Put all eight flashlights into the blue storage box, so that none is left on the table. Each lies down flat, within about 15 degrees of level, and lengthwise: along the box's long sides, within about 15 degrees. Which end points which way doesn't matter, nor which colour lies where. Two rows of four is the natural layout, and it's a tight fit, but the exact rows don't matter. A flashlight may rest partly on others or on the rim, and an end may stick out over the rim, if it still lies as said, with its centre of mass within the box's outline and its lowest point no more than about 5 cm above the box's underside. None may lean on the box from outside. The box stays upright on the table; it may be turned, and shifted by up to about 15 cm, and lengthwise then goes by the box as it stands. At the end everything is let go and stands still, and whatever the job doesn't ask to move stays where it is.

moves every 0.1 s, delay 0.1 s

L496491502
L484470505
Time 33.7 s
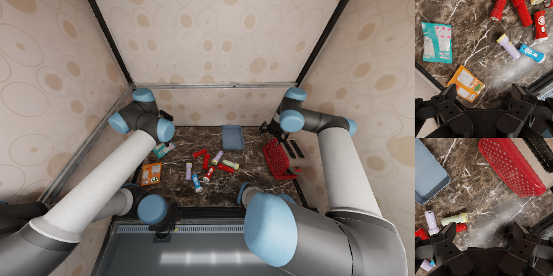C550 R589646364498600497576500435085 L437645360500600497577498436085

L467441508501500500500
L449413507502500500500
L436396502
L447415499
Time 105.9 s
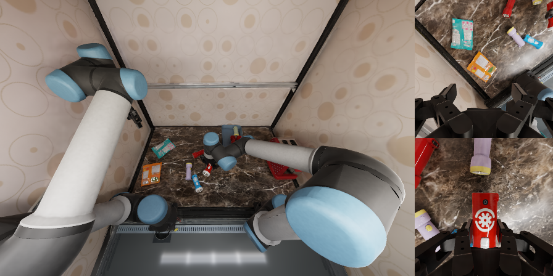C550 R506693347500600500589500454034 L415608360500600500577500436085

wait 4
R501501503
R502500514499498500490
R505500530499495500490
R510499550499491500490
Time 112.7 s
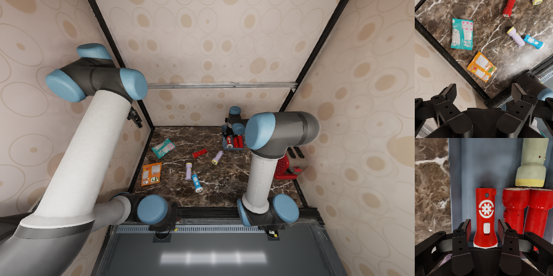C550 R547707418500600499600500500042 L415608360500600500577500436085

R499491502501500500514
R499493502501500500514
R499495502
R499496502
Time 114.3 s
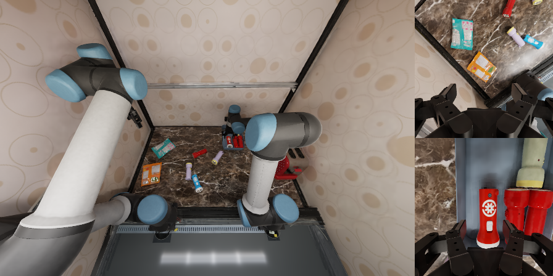C550 R543704417500600500600500501056 L415608360500600500577500436085

R417502438500490500500
R400503413500487500500
R426503431500490500500
R412504404500487500500
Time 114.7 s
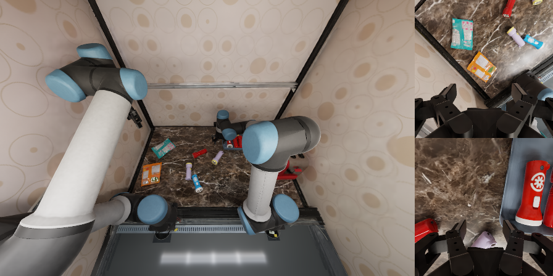C550 R520704400500600500599500511056 L415608360500600500577500436085

R435503424500490500500
R423504396500487500500
R420505373499485500500
R436504393499488500500
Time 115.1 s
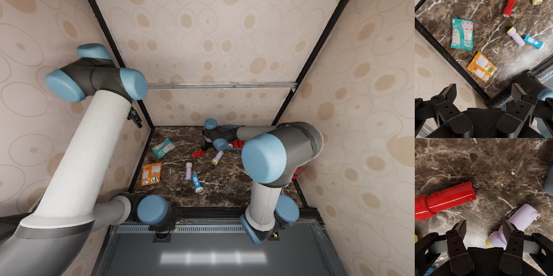C550 R502705378500600500598500521056 L415608360500600500577500436085

R440505378500486500500
R451505377500486500500
R465505403500489500500
R473504409500490500500
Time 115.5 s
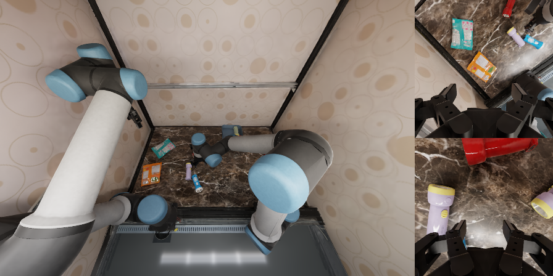C550 R487706349500600500595500532056 L415608360500600500577500436085

R482504430500493500500
R489503451500495500500
R495503469500497500500
R498502483
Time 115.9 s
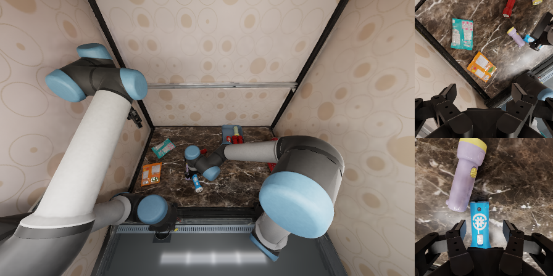C550 R482706334500600500593500537056 L415608360500600500577500436085

R500502491
R501502495
R501502497
R501501498
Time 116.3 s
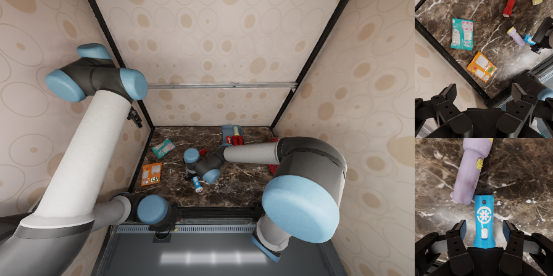C550 R482706332500600500593500538056 L415608360500600500577500436085

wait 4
R501501498
R502503496500499500500
R502509496
R501514497
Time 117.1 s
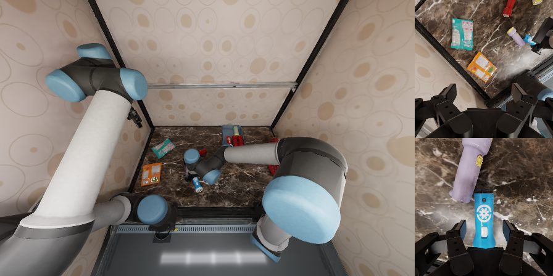C550 R483707331500600500593500538056 L415608360500600500577500436085

R501515498
R500519499
R500522499
R500521499
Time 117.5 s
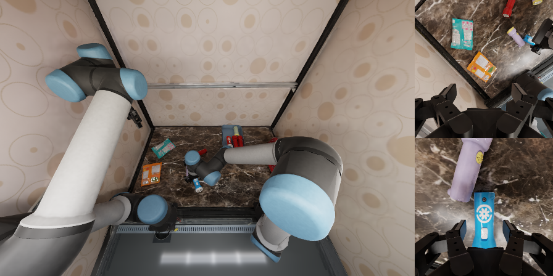C550 R483710331500600501592500538056 L415608360500600500577500436085

R500522499
R501523499
R501521499
R501516500
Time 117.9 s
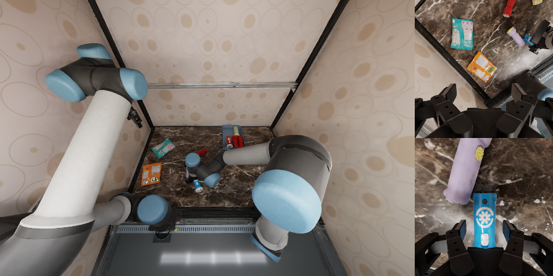C550 R483715331500600501592500538056 L415608360500600500577500436085

R501511500
R501507500499500499460
R501505500499500499460
R501504500499500499460
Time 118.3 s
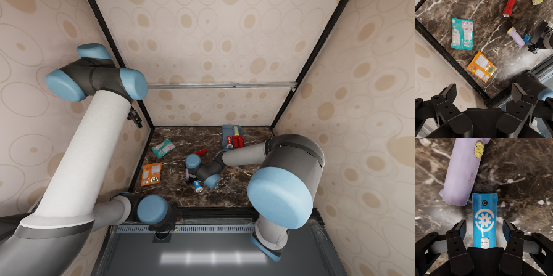C550 R483717331500600500592500538056 L415608360500600500577500436085

R500503500
R500502500500500500460
R500499500500500500466
R500499500500500500466
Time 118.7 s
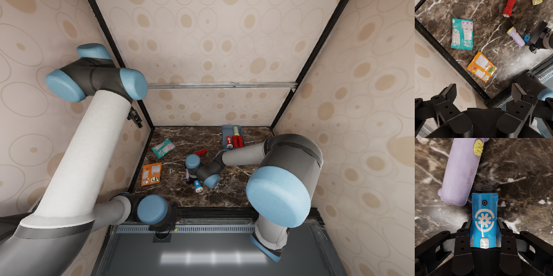C550 R483718330500600500592500539034 L415608360500600500577500436085

R500499500500500500466
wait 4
R500493500
R500487500
R500481500
R499476501
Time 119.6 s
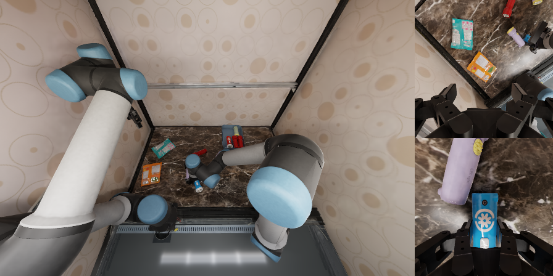C550 R483717330501600500592499539034 L415608360500600500577500436085

R499474501
R498476501
R498475501
R498475502
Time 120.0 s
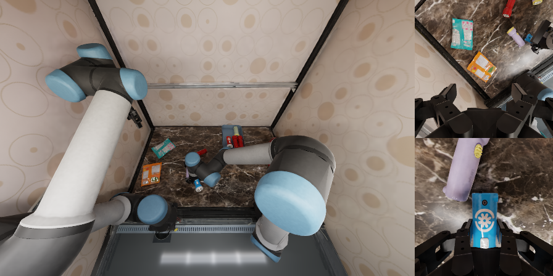C550 R483712330501600499592499539034 L415608360500600500577500436085

R498474502
R498472502
R498472502
R498475502
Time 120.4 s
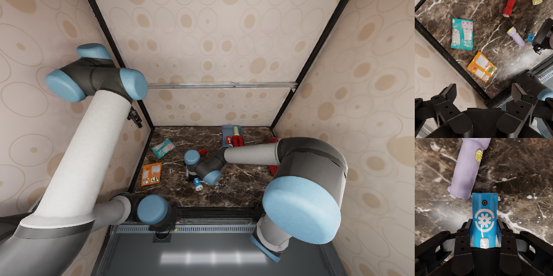C550 R483706330501600499592499539034 L415608360500600500577500436085

R498475502
R498475502
R498473502
R498472501
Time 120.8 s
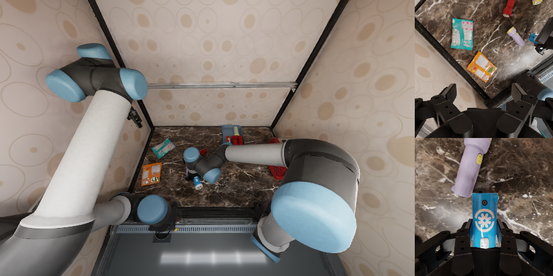C550 R483701330501600499592499539034 L415608360500600500577500436085

R498471501
R498475501
R498481501
R498487501
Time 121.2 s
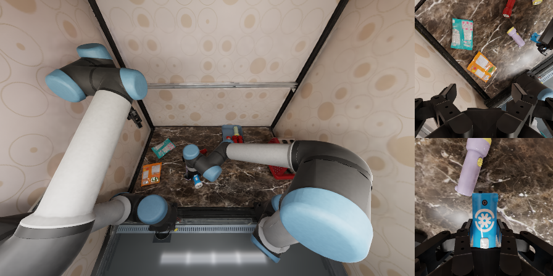C550 R483696330501600499592499539034 L415608360500600500577500436085

R498491501
R498493501
R499495501
R499497501
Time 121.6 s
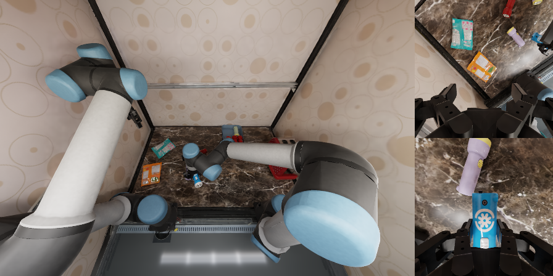C550 R483694330501600500592500539034 L415608360500600500577500436085

hold
hold
hold
hold
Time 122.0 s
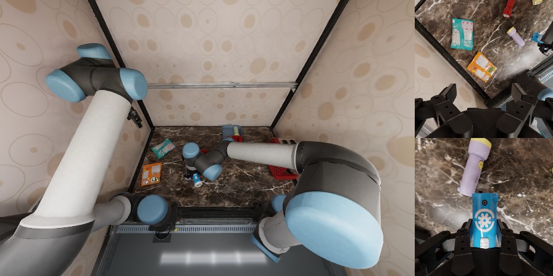C550 R483693331500600500592500539034 L415608360500600500577500436085

R500501509
R500499533500503500490
R503497571500507500490
R512496615500511500490
R513497602499510500490
R528498634499513500490
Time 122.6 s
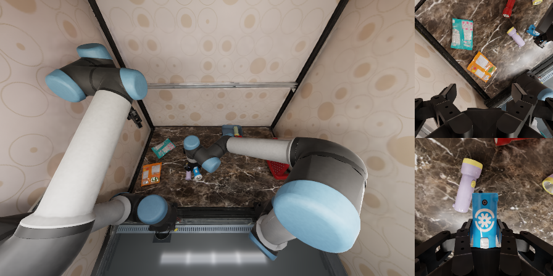C550 R483692349500600501594500533034 L415608360500600500577500436085

R526500602499510500490
R546501634499513499490
R540502604499510499490
R566503636499513499490
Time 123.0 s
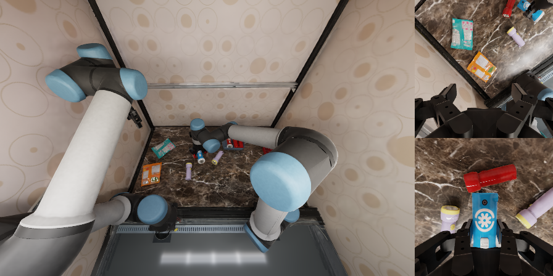C550 R491691377500600500597500524034 L415608360500600500577500436085

R555504605499510500490
R585506631499513500490
R569506600499510500490
R598508619499513500490
